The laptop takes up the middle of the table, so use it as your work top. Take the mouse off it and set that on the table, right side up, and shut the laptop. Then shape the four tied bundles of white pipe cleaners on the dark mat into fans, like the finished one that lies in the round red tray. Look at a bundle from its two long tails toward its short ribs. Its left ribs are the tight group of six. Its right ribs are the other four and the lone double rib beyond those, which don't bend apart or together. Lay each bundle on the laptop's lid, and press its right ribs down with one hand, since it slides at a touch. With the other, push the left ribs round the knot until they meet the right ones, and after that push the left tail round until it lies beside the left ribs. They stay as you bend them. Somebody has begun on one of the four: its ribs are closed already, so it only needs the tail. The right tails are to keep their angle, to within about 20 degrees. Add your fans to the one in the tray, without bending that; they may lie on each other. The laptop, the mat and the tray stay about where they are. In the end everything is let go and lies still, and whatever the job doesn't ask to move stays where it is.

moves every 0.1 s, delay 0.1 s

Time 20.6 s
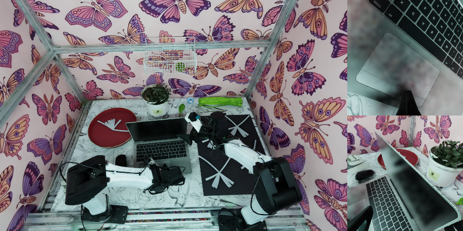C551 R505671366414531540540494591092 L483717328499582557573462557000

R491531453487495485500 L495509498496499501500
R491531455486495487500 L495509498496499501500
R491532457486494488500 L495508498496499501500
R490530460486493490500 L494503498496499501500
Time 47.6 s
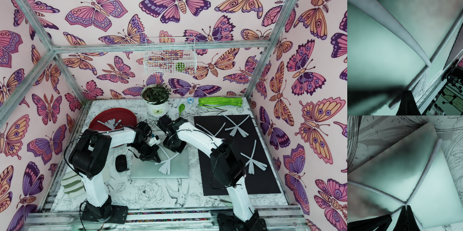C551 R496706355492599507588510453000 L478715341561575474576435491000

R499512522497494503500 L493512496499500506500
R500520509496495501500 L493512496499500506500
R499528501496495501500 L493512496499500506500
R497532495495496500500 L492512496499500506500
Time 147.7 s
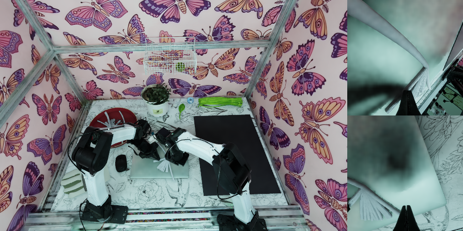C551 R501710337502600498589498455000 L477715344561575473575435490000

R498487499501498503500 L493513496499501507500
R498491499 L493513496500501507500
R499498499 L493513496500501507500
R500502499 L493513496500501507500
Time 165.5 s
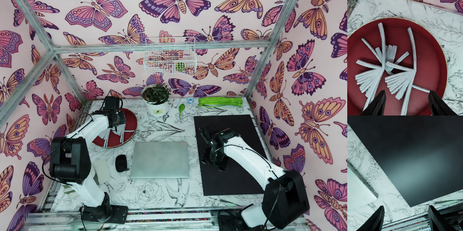C551 R542696329499600499590501457060 L416693395479580556594501534059

done
